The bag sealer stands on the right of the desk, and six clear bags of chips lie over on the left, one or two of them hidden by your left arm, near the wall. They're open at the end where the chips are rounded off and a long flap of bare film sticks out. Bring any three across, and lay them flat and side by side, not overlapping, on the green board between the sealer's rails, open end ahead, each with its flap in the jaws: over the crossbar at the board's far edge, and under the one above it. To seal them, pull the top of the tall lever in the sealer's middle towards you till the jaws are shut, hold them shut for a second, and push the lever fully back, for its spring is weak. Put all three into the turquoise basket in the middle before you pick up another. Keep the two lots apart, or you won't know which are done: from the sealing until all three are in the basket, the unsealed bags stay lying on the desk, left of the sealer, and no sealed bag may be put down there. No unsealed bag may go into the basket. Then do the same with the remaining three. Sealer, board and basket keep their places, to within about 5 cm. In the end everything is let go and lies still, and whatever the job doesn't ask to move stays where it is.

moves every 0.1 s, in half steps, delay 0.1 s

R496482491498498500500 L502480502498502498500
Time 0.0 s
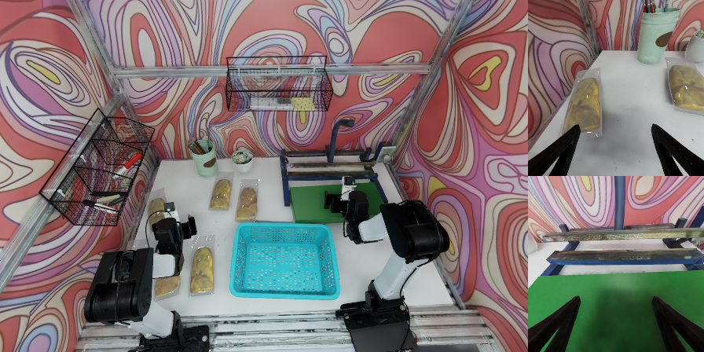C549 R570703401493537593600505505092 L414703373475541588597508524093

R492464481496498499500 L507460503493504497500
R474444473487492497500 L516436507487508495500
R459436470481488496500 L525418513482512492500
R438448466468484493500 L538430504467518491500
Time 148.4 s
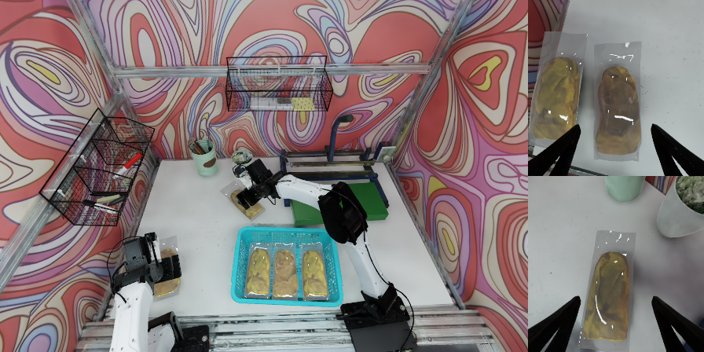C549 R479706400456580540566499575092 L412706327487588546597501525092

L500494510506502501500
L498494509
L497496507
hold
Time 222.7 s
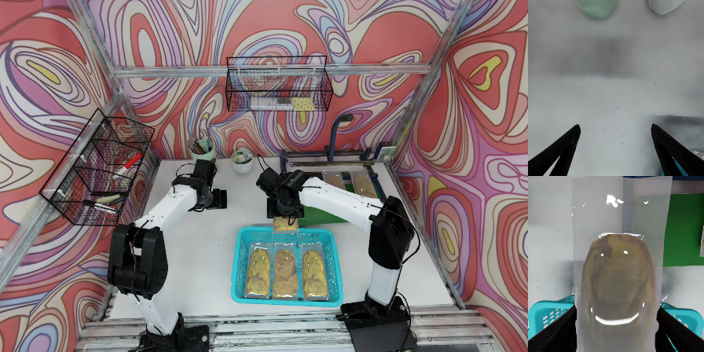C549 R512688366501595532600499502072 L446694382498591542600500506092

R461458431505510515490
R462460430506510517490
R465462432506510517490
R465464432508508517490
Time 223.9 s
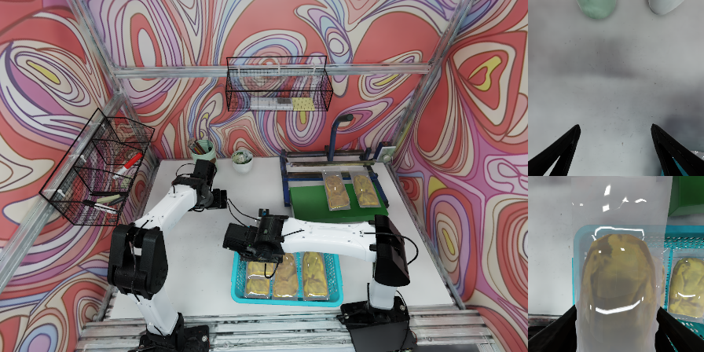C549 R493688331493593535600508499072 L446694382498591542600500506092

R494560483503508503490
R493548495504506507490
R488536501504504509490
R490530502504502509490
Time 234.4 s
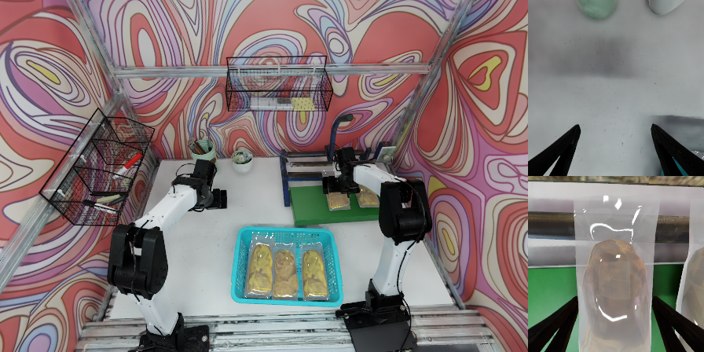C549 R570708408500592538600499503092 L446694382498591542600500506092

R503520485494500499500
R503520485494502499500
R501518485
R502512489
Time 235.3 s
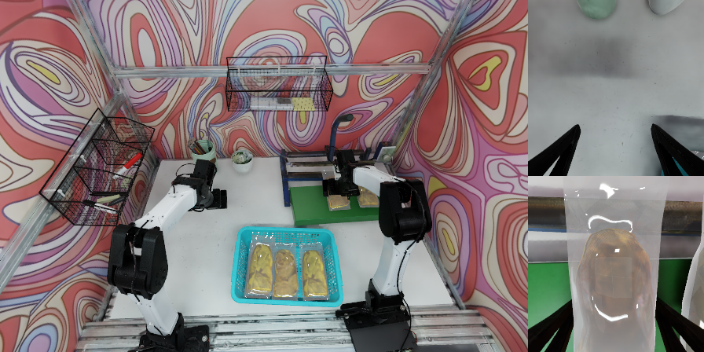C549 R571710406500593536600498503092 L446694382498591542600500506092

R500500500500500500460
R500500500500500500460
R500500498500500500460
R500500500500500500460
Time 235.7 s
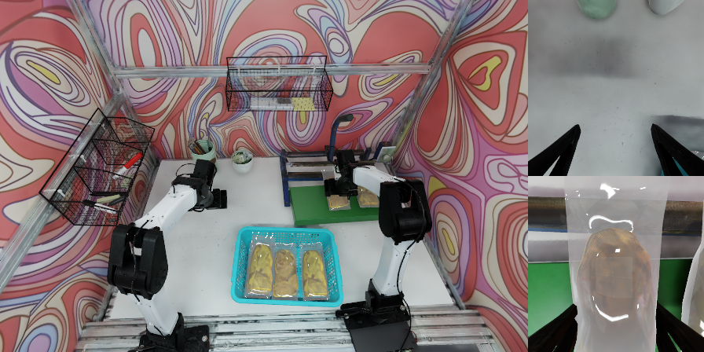C549 R570710406500593536600499503077 L446694382498591542600500506092

R500500500500500500460
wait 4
R499486486
R500474471
R494448444
R489424419
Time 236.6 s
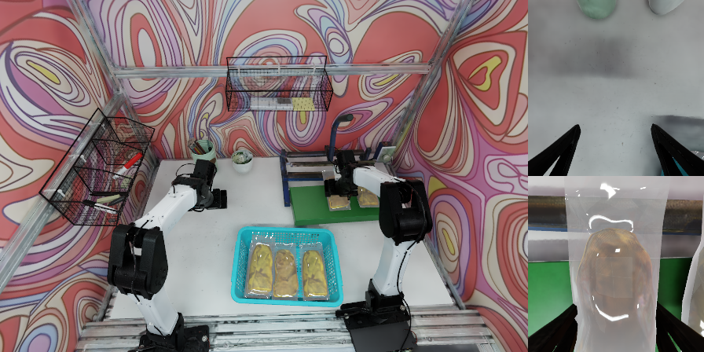C549 R571710404500594535600499503077 L446694382498591542600500506092

R473398414502502500490
R459382423508504498490
R449392427507506496490
R453408422503508495490
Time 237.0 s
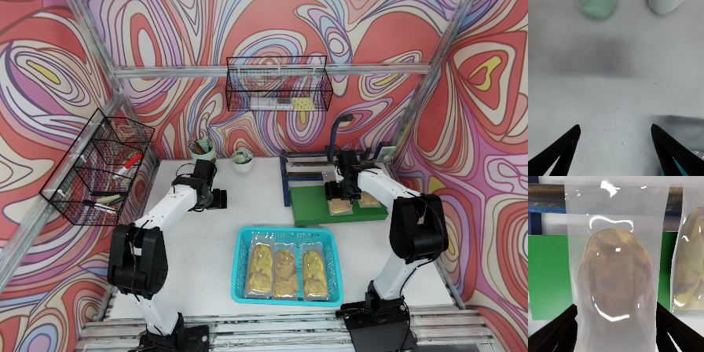C549 R566698392499594535600499503077 L446694382498591542600500506092

R463428422501510494490
R467434425501510494490
R472440428505510495490
R477446429507510494490
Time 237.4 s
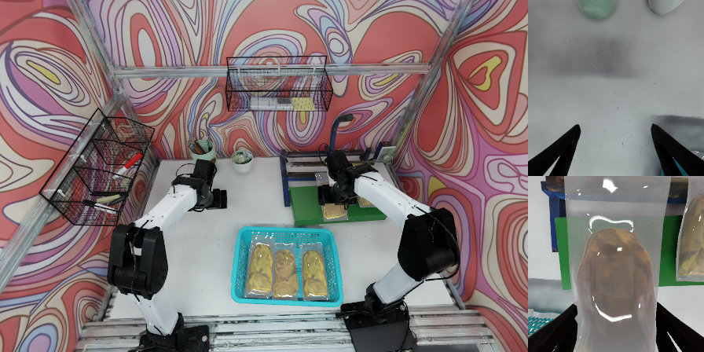C549 R557690380501594533600497503077 L446694382498591542600500506092

R481456430507512496490
R484468428505512495490
R489476429505512495490
R490478433505510495490
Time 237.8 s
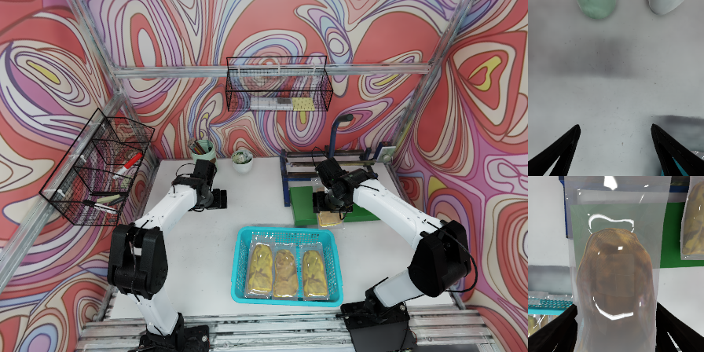C549 R551685370503594534600496502077 L446694382498591542600500506092

R492478436505510495490
R495476440507510494490
R496480442507510494490
R500482441507510494490
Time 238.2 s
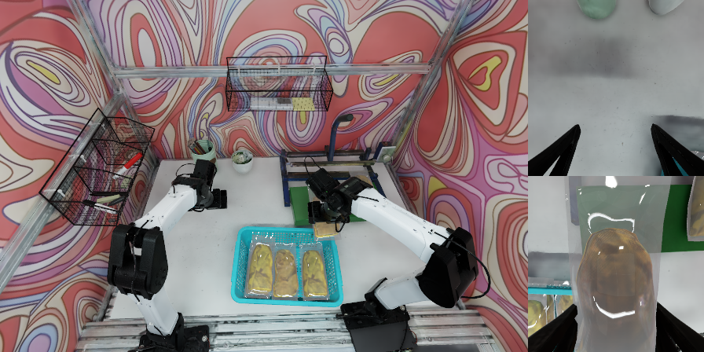C549 R546685360505594533600495501077 L446694382498591542600500506092

R502482442507510496490
R503484446507510496490
R505486448507510496490
R504488450507508494490
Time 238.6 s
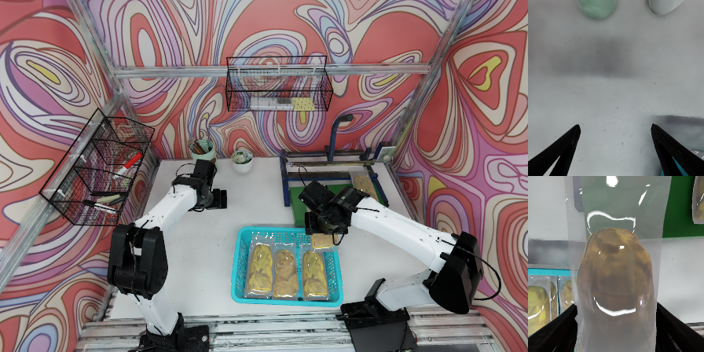C549 R543684350506594533600494500077 L446694382498591542600500506092

R506492452507508494490
R508492451507508494490
R510494453507510496490
R511494455509508496490
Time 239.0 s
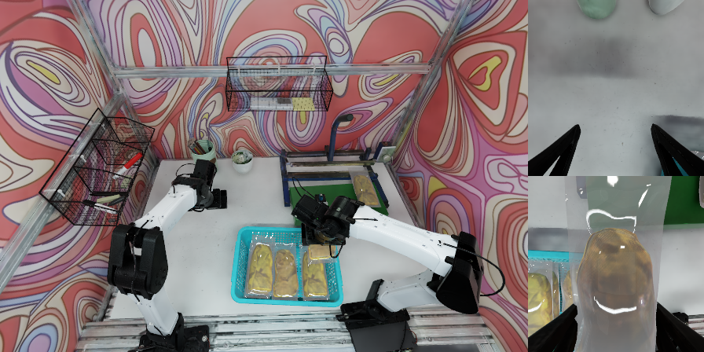C549 R540685342507594532600493500077 L446694382498591542600500506092

R511498457509508496490
R512498459509508496490
R512498461509508496490
R512498463509508496490
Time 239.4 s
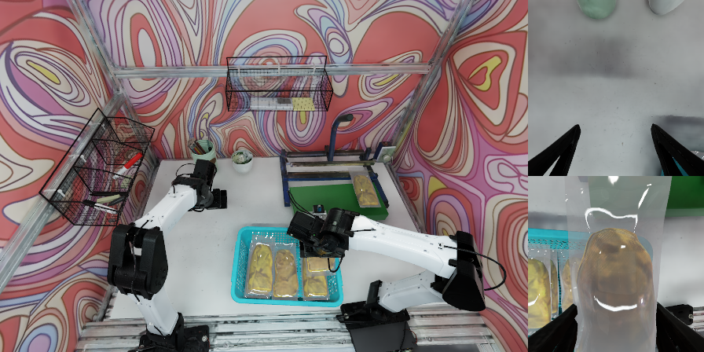C549 R538688334508594532600492500077 L446694382498591542600500506092

R513504465509508496490
R513510466507508496490
R515534476507508496490
R514548487509506496490
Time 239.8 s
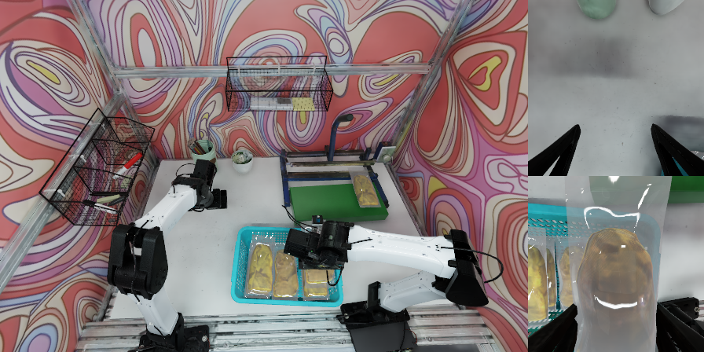C549 R537691327509594532600491499077 L446694382498591542600500506092

R512544497510506498490
R501536506510504500490
R497528513511502504490
R499528513511500502490
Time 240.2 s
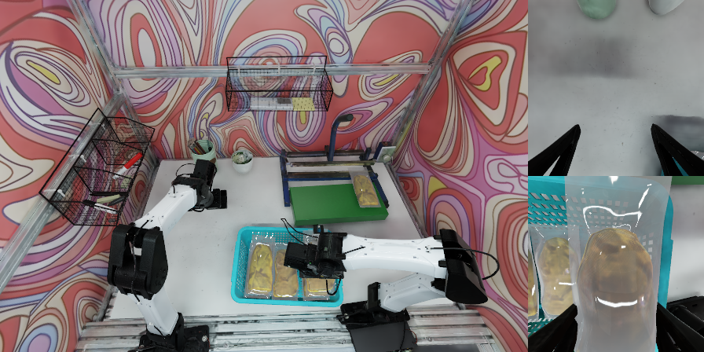C549 R539700324512594531599488496077 L446694382498591542600500506092

R501524512511500502490
R499518513510500500490
R501512512510500500490
R501510512510500500490
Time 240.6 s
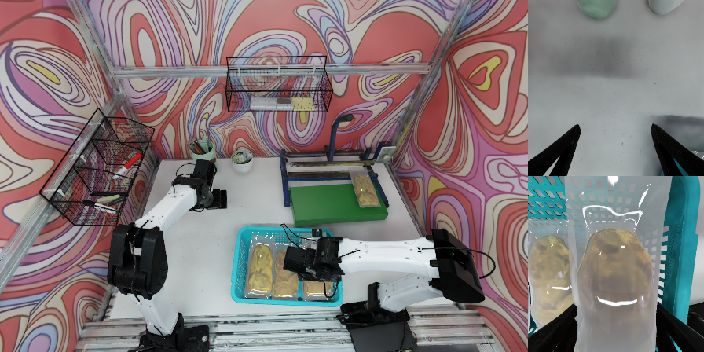C549 R539705324511594531599489496077 L446694382498591542600500506092

R504508511510498500490
R504508511510498498490
R506506511510498498490
R506502511510498498490
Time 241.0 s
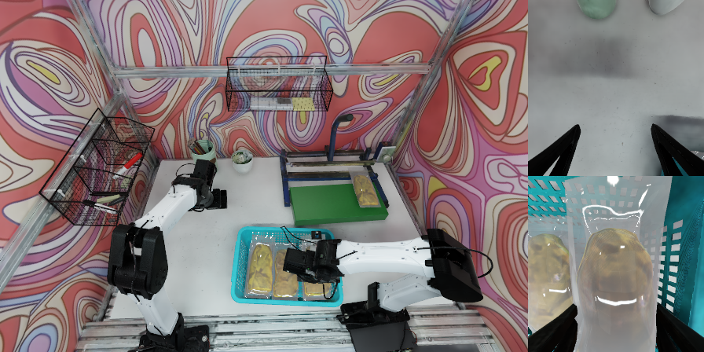C549 R538708324511594532599490495077 L446694382498591542600500506092

R506496511510498498490
R506492511509498496490
R506490511509498496490
R508490510509498496490
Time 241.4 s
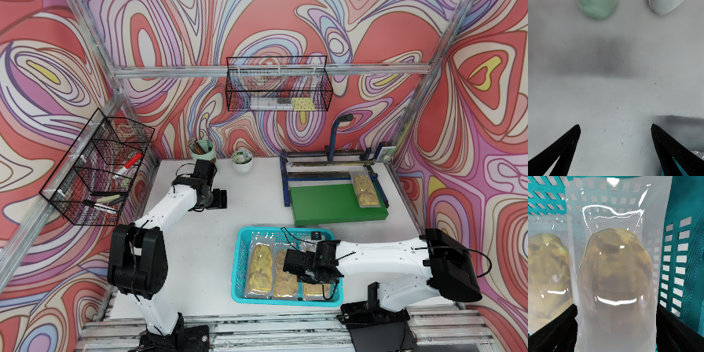C549 R538709324510594532599491495077 L446694382498591542600500506092

R508490510509498496490
R508490509507498496490
R505492505
R504494501
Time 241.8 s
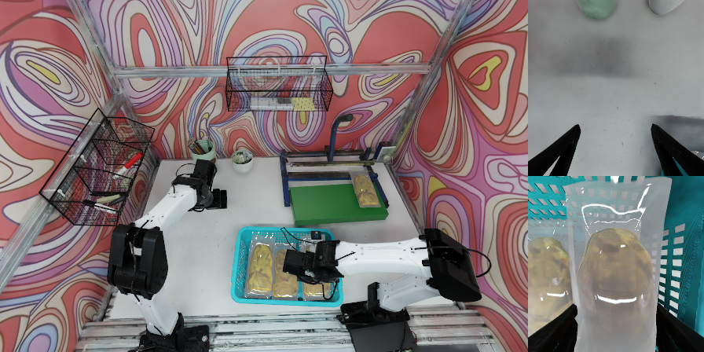C549 R538709326511593535599490495077 L446694382498591542600500506092

R504494499
R502496500
R500496500
hold
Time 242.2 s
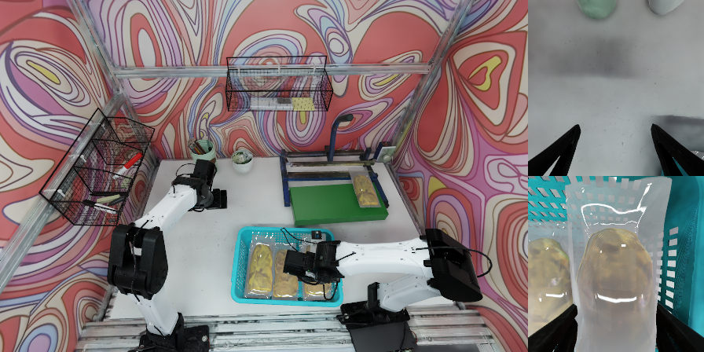C549 R539708326512593536599489496077 L446694382498591542600500506092

hold
hold
R500468500498500500516
R502438500498500500516
R500406502498500500515
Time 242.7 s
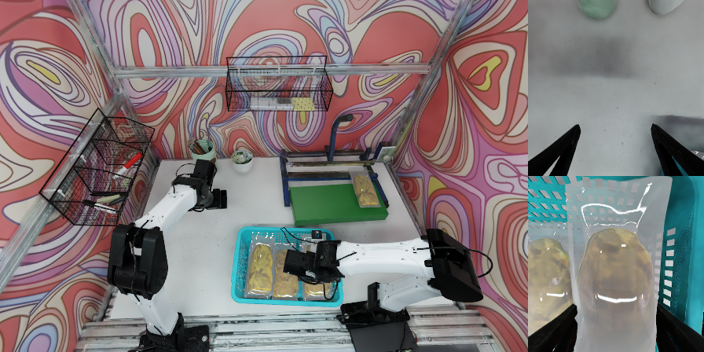C549 R539706326511593536599490496084 L446694382498591542600500506092

R509392502
R517414511497500495500
R523438520496500493500
R527468529496500491500
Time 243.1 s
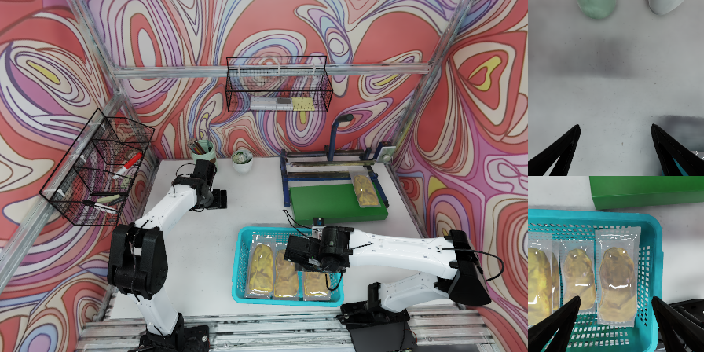C549 R537690328508593537600494495092 L446694382498591542600500506092

R520480537496498493500
R511486541
R505488544496494501500
R499492545497494503500
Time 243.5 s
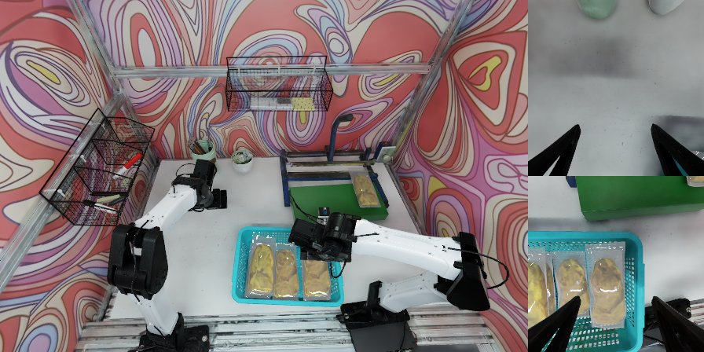C549 R542686333513593536599489492092 L446694382498591542600500506092

R496494548497492505500
R490498549495492507500
R486500550496492509500
R487504552496492509500
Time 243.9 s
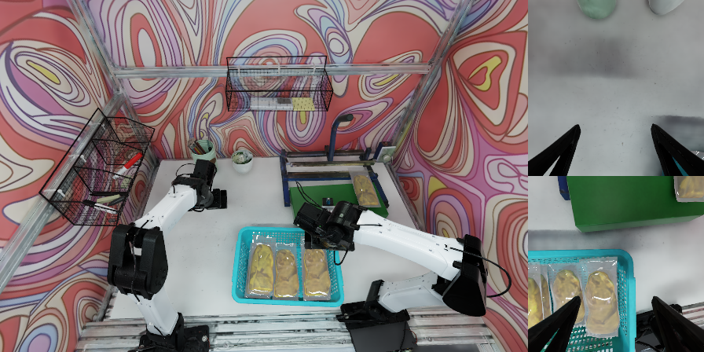C549 R546684341514592535599488492092 L446694382498591542600500506092

R485506552494490510500
R487506554494490511500
R486506556496490511500
R488506558497490513500
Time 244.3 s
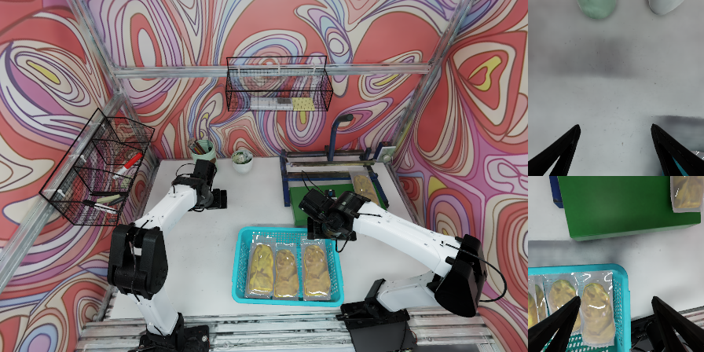C549 R549685348515593533599487492092 L446694382498591542600500506092

R488506560497490513500
R493504563499490513500
R494502565499490513500
R496500566501490512500
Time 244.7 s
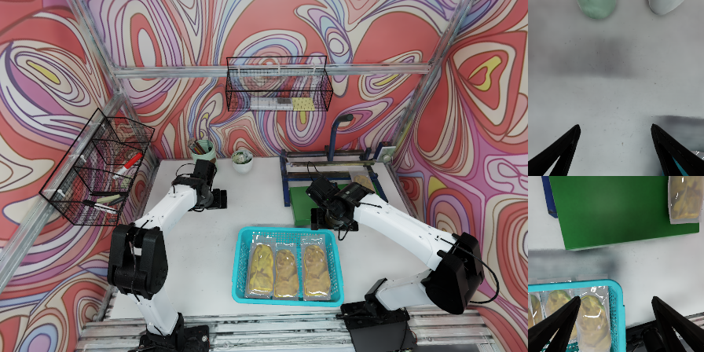C549 R552685355514594531599488492092 L446694382498591542600500506092

R498500568501490514500
R503500569501488514500
R505500571501488514500
R507498572503488514500
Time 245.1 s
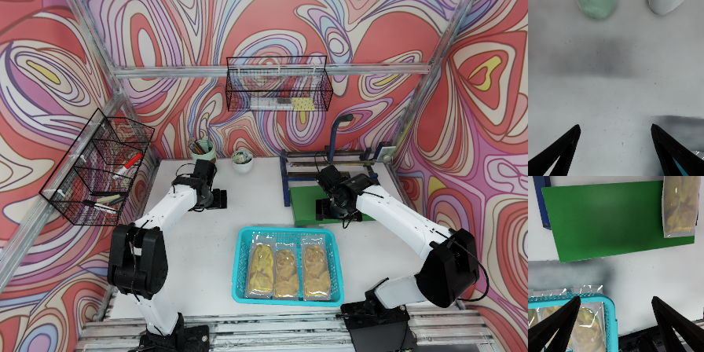C549 R557685364513594530599489492092 L446694382498591542600500506092

R508500574503488514500
R512500575505486513500
R515502579505486513500
R519504580505486513500
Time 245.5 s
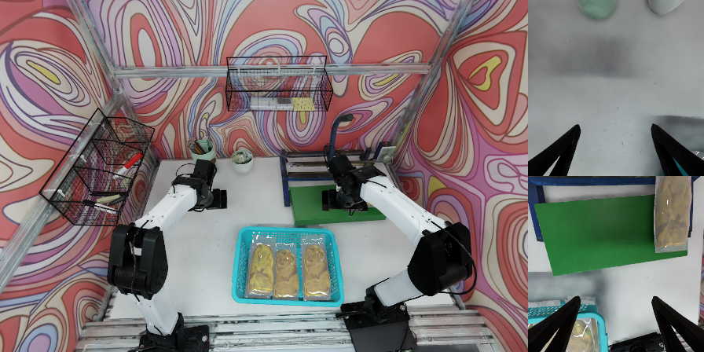C549 R564685372512595529599490493092 L446694382498591542600500506092

R522506583505486513500
R528508584507486513500
R531512585507486513500
R535514585509484512500
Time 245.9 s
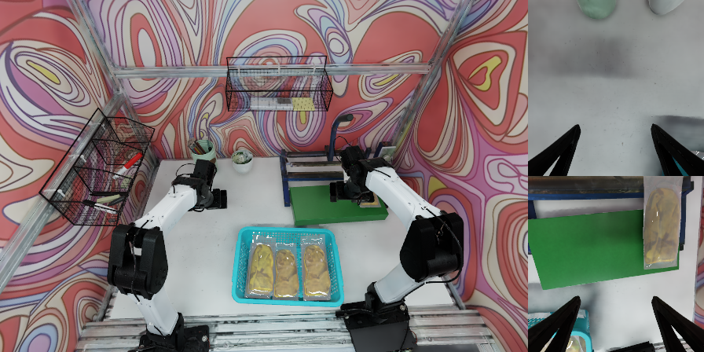C549 R572686381510595528599491494092 L446694382498591542600500506092

R539516586509484512500
R543518585511484512500
R545518586513484512500
R525514570513486512500
